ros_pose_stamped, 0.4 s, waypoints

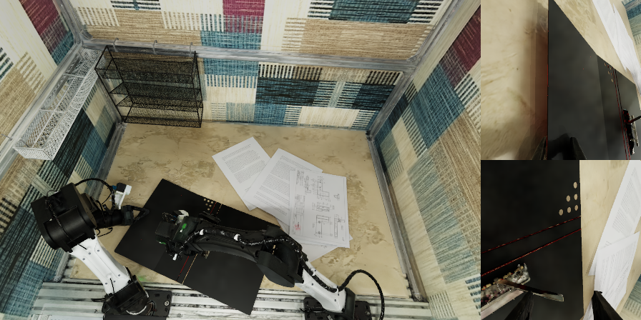R 240 101 75, 64 -21 -74, 66 -35 67, 50. L 290 354 24, 45 -75 -49, -25 -63 73, 18. Camera -110 11 967, 57 0 -82, 4 -100 3
right_pose: {position: {x: 0.2395, y: 0.1013, z: 0.0751}, orientation: {x: 0.788, y: 0.500, z: 0.229, w: 0.277}}
right_gripper: {position: 0.0495}
left_pose: {position: {x: 0.2902, y: 0.3536, z: 0.0235}, orientation: {x: 0.863, y: -0.012, z: 0.267, w: 0.429}}
left_gripper: {position: 0.0181}

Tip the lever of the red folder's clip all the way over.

right_pose: {position: {x: 0.2366, y: 0.1023, z: 0.0851}, orientation: {x: 0.792, y: 0.498, z: 0.233, w: 0.264}}
right_gripper: {position: 0.0497}
left_gripper: {position: 0.0138}
